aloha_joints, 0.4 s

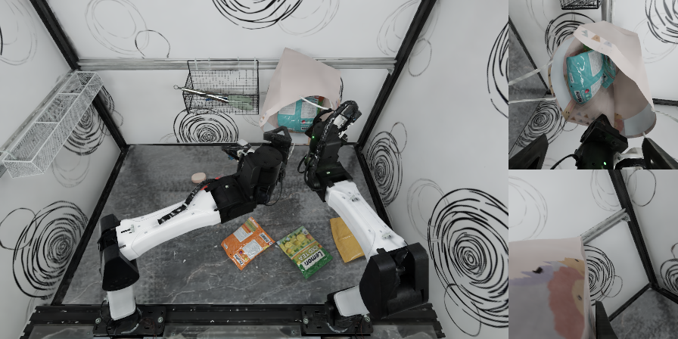R joints 14 82 70 14 38 26, 454 -293 407, 92 -40 3, -34 -82 -46, 5. L joints -65 110 109 -8 -43 -95, 348 -135 407, 93 -35 -12, 11 -4 99, 88. Camera -128 -61 879, 64 0 -77, -1 -100 0
[-1.130, 1.915, 1.901, -0.137, -0.756, -1.664, 0.94, 0.248, 1.432, 1.229, 0.243, 0.662, 0.459, 0.05]

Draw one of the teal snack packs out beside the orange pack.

[-1.037, 2.092, 2.084, -0.133, -0.659, -1.640, 0.94, 0.275, 1.338, 1.081, 0.458, 0.662, 0.499, 0.02]
